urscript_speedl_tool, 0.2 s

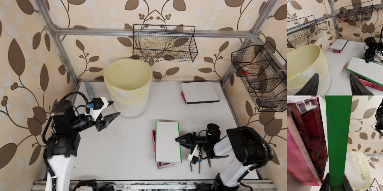R 197 813 330, -100 6 6, -6 -100 2, 16. L -109 532 345, 81 16 57, 54 21 -82, 51. Camera 921, 1 79 61, 100 -2 0

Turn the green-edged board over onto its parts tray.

speedl(in_tool([-0.003, 0.003, 0.000, 0.00, 0.00, 0.00]), a=5) # right
rq_move(255) # right
speedl(in_tool([0.002, 0.001, 0.001, 0.01, 0.01, 0.01]), a=5) # left
rq_move(116) # left
